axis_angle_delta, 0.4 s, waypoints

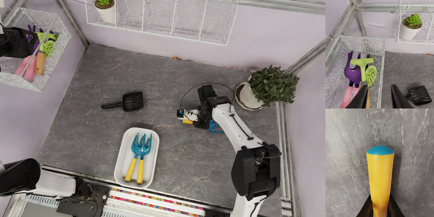R 396 -125 17, -1 14 -99, 100 4 -1, 21. L 429 450 424, 82 9 -56, 8 -100 -3, 37. Camera 152 -2 781, 35 7 -94, 19 -98 0

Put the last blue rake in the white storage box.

right position: -3.5 5.9 6.7; rotation: -0.12 0.08 -0.99 18.1; gripper: 0.0
left position: -3.5 -7.9 1.7; rotation: -0.09 -0.50 0.86 11.4; gripper: 3.8
